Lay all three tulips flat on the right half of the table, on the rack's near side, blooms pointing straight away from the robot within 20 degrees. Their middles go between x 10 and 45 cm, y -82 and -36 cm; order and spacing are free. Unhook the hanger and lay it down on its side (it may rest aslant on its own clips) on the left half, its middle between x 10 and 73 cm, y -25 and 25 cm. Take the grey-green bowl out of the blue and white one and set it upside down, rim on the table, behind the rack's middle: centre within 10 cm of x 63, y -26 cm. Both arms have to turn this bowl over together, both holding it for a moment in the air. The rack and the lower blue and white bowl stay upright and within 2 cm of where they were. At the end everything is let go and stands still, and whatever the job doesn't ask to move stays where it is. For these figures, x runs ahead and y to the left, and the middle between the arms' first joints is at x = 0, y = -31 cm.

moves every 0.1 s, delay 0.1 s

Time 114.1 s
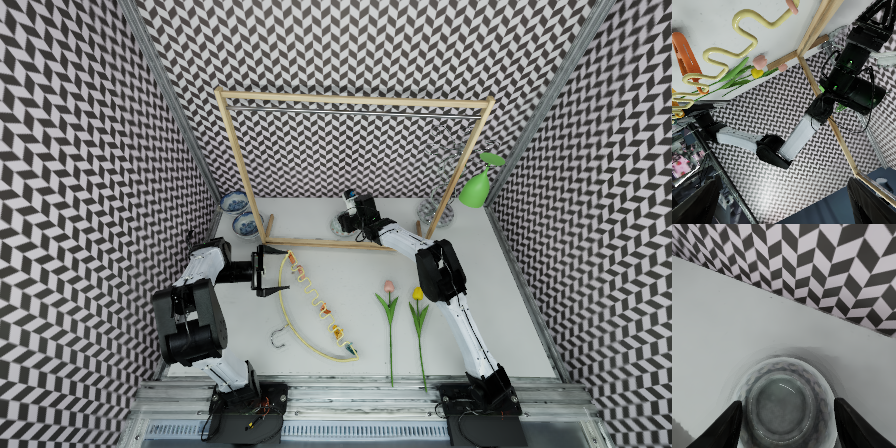C552 R509711427461557572588500548066 L465680350594528520495453588094

R499497500
R499496500
R499496501
R499496501
R499496501
R499496501
R499496501
R499496501
R500496501
R500496501
R500497501
R499497501
R499497501
R499497501
R500497501
R500497501
R500497501
R500497501
R500497501
R499497501
R499497501
R499497501
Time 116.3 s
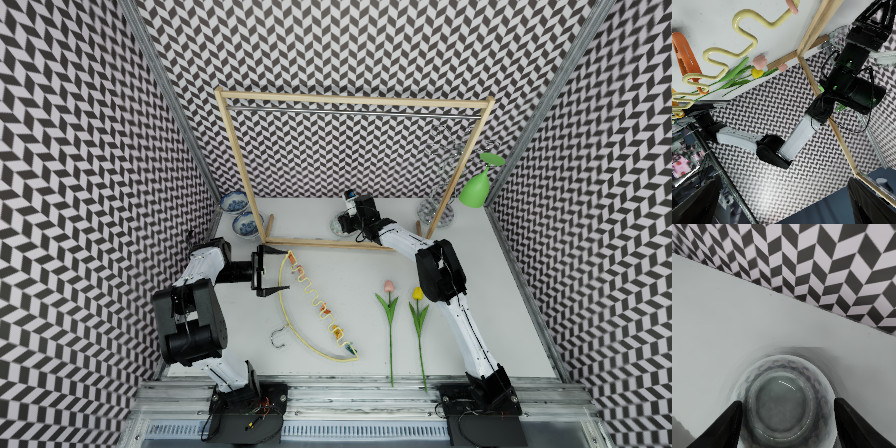C552 R509711427461557572588500548066 L465680350594528520495453588094

hold
hold
hold
R501495498500500500507
R502490497500500500507
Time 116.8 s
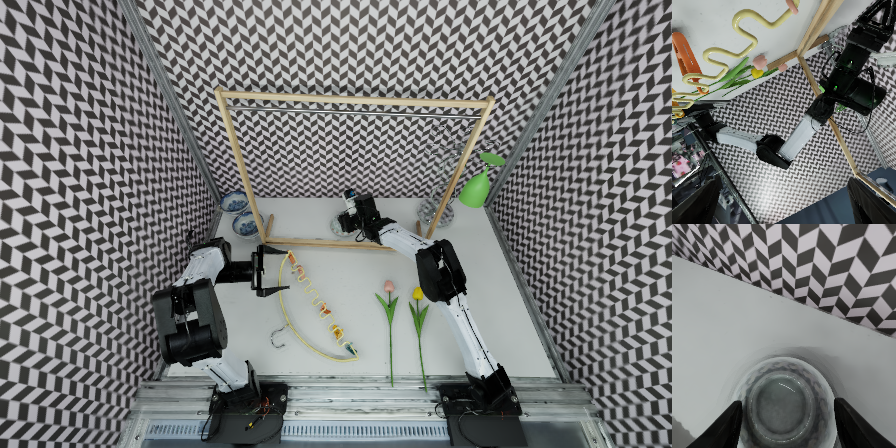C552 R509711427461557572588500548069 L465680350594528520495453588094

R507473488500500500525
R512457479500500500522
R515449472500500500511
R515446471
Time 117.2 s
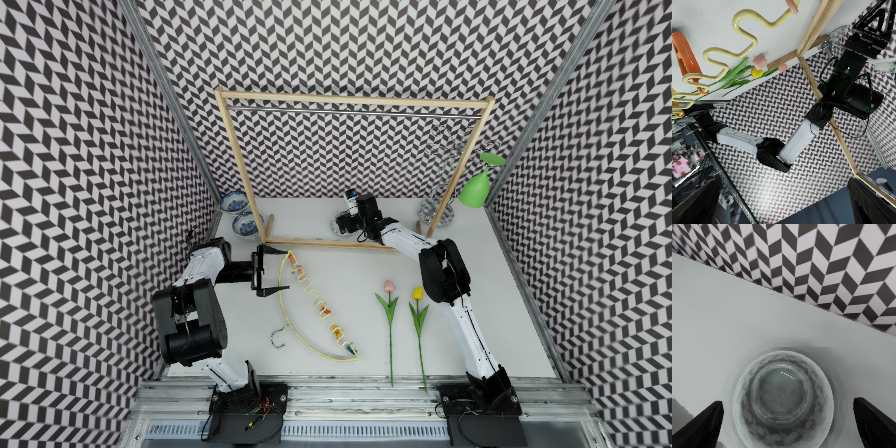C552 R512704423461558572588500548094 L465680350594528520495453588094

R513462476
R512483479
R509500486497500498500
R506508489496500498500
